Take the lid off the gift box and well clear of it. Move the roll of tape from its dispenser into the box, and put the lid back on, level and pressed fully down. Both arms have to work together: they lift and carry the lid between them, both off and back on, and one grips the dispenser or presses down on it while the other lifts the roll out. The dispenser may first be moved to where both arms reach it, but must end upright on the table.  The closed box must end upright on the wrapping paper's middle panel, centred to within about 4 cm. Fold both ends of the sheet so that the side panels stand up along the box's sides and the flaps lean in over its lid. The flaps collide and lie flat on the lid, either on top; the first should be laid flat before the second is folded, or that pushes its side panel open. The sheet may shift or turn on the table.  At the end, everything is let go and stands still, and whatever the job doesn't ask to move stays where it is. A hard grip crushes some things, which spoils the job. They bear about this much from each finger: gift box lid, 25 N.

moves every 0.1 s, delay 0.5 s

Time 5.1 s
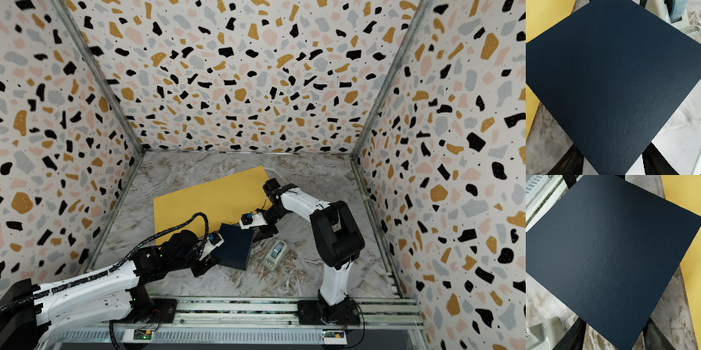C551 R494700341437572471461503592050 L462701324556575536555499417050

R489498539491508505500 L519476577512522489500
R488494541493508505500 L519473576514523488500
R487492543494508505500 L520472577514523488500
R486494542494508505500 L520474574513523488500
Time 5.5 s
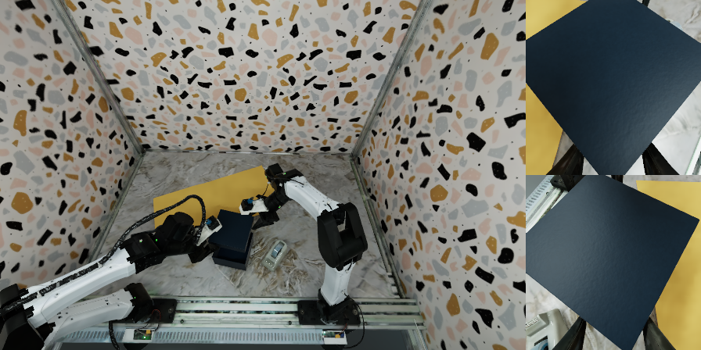C551 R494687350435572477465498594050 L462689333556575536555498417050

R485499539493508505500 L519479571511523488500
R483504536492507505500 L520484566510523488500
R482521523492504504500 L521498552510520488500
R481537511492502504500 L522510539511518488500
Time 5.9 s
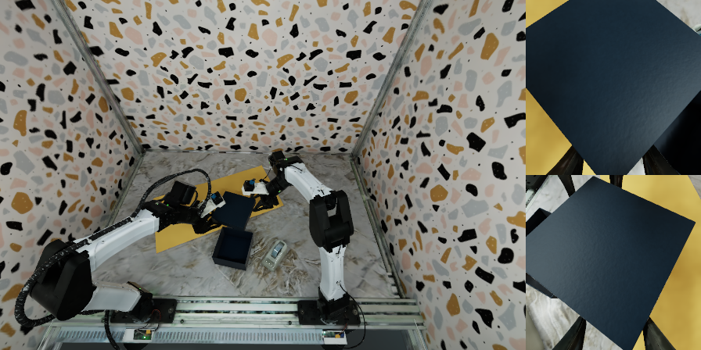C551 R495688369432572484476499597050 L461691356559577526547495412050

R480549495492499504500 L522526516509515488500
R480553490494498504500 L522533507508512488500
R480544489496497505500 L522526504509510488500
R479535490497497505500 L522518505510509487500
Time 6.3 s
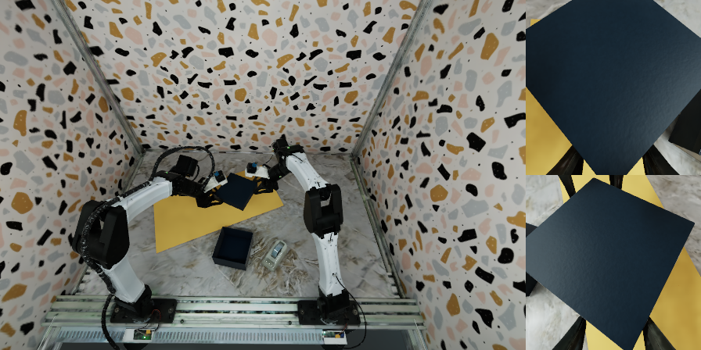C551 R496689389430571494488497599050 L461692380562575520535496406050

R479525492499497506500 L521509507510508488500
R479520491499497506500 L521506506510508488500
R479518489498497506500 L522503504509508488500
R479517489498496505500 L522502503508508488500
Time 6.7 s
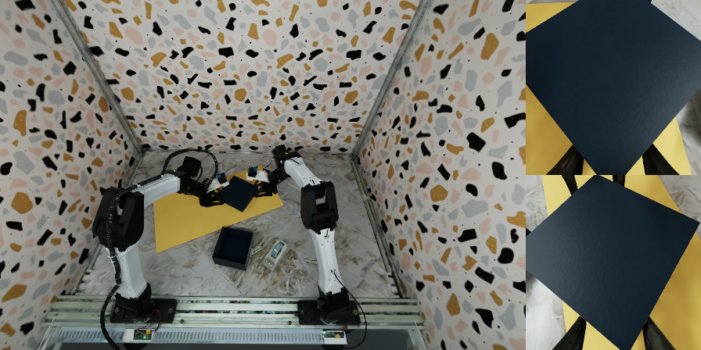C551 R496704392431571492491503600050 L461705384564576515529494405050

R480511488497496505500 L522497503508508488500
R480507487497496505500 L522493502507508488500
R480503487497497505500 L522489501507508488500
R480502486497497505500 L522489501507509488500
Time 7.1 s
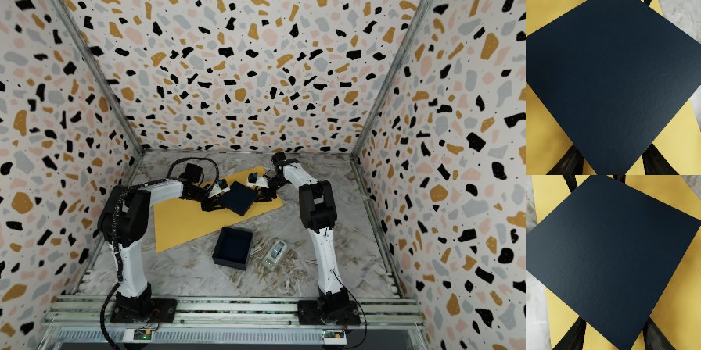C551 R496712392430571493492502600050 L461713385564575516529496404050

R480502486497496505500 L522489500507509488500
R480501486497496505500 L522489500506508488500
R480501486497496505500 L522489500506508488500
R480501486497496505500 L522489500506508488500
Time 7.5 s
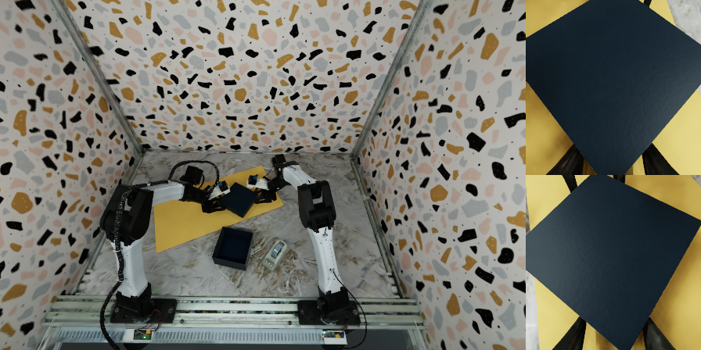C551 R496715392430571493492502600050 L460716385564575517529497404050

R486503489497498503500 L517493499504507491500
R492505493498499501500 L512497498502505493500
R497502496499500500500 L506497497502504495500
R502500499500500499500 L501497496501503496500
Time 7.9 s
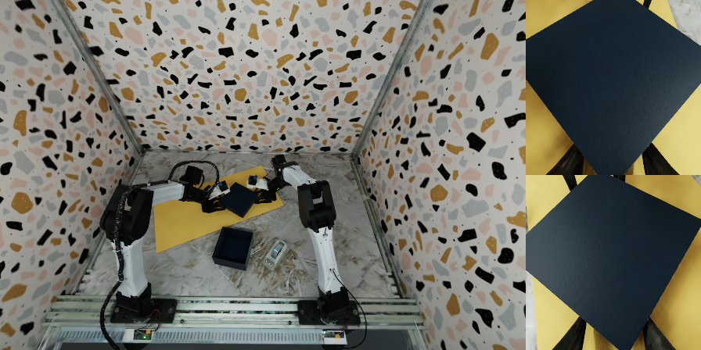C551 R496715393430571493492501600050 L460716386564575517529497404050

R507500500 L496497495501503496500
R513500502 L490498493501503496500
R516496504 L490496491501503496500
R516492506 L487494491500502497500
R518475505500505499500 L486479490
R517460501498509498500 L486464489
R515456491494521496500 L493447483500495494500
R513452486493533493500 L501435479499488491500
R513459479491542491500 L514438466498480486500
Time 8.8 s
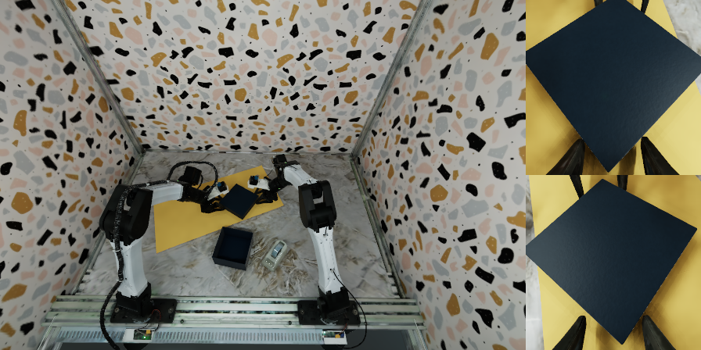C551 R498714392431572492491502600050 L459716385566574516527497404050

R512468483492547490500 L524449456496474483500
R511480481491550490500 L535468449495471482500
R512487480491552490500 L538476454495467481500
R515488478491553490500 L537482461497465482500
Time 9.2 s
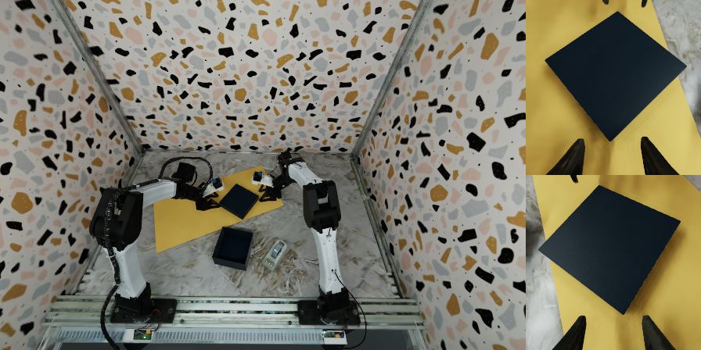C551 R502708390432573494501509600050 L456706384567572520529499404050

R517488476492554490500 L535484465499463482500
R518489473493555490500 L533489467500462482500
R520492469493556490500 L530493468500461482500
R522494466493556489500 L527497470501460482500
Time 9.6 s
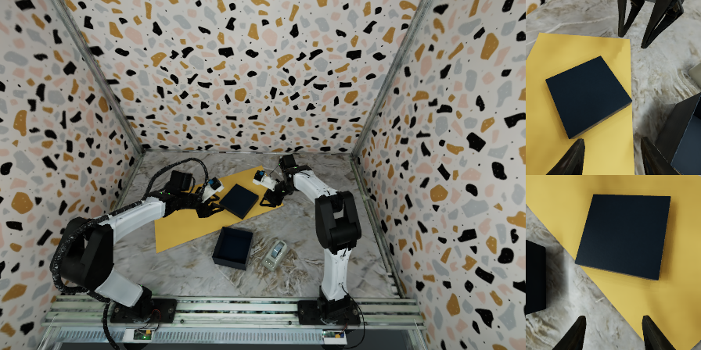C551 R505699377441580508540520590050 L465690367571563532547492412050

R525496463492557489500 L525498472501460482500
R527498459491557489500 L523503473501459482500
R529499457491557489500 L521509473501459483500
R530499455491557488500 L521508473502459482500
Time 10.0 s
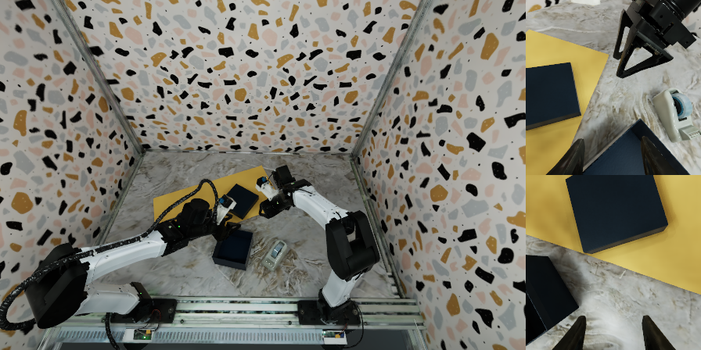C551 R506697363458588520576523560050 L481687347569555546564482425050

R531499455491557487500 L522503473503460480500
R530497459493554488500 L516505479504463482500
R528493466495551489500 L507512483503466486500
R522490479499541491500 L495514493504473491500
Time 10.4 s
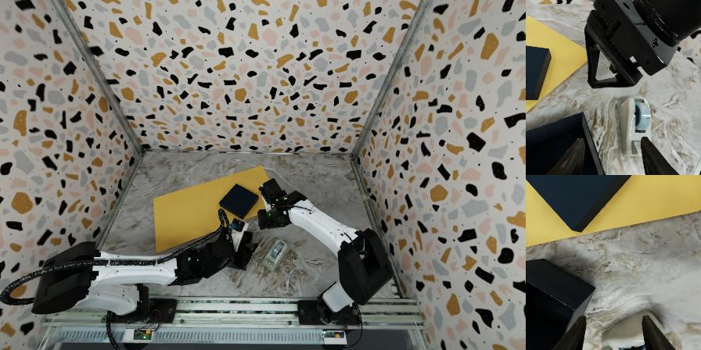C551 R507695349478595523597519518050 L495690329562549562578473443050

R517489488502531493500 L488513499504479495500
R514493497504521494500 L482508506505485499500
R511495502505513495500 L484504507505489501500
R509496506506508496500 L486503508505492503500
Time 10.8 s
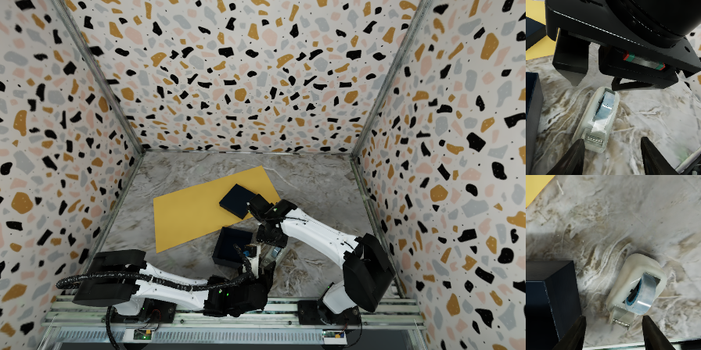C551 R511696333499599513596505471050 L509693314550541576585458467050

R507496508507505497500 L488504507505494504500
R506496509507503497500 L489505506505496505500
R506496509507503497500 L489505506505496505500
R505496508506502498500 L491505505504497505500
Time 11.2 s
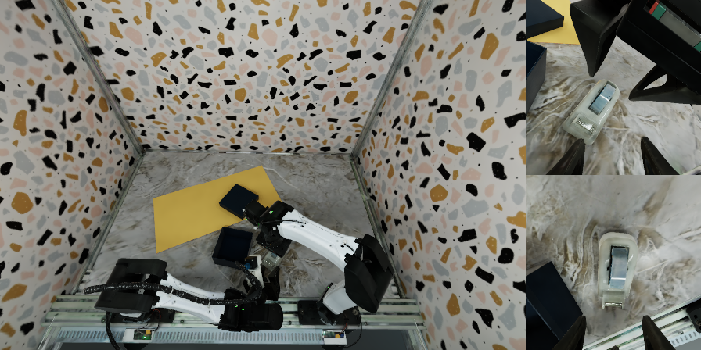C551 R514695327506600507584498446050 L510696311540538583585451482050

R504497506505501498500 L492504504503498504500
R502497505504500499500 L495503502502499503500
R501497503 L496502501
R500498501 L497503500
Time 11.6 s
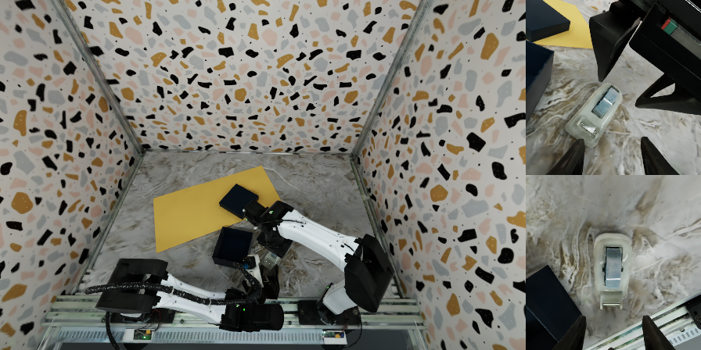C551 R515695327508599507582497443050 L509695312537537585585450484050

L498503500
hold
hold
hold
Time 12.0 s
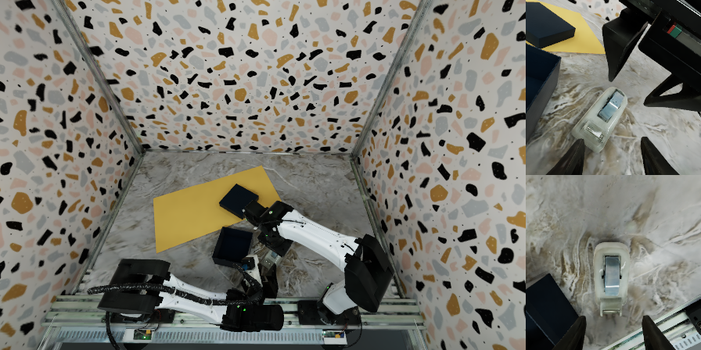C551 R516694328511599511581497442050 L508696313534535587587453485050

hold
hold
hold
R501506500499501500500 L503506503499501500460
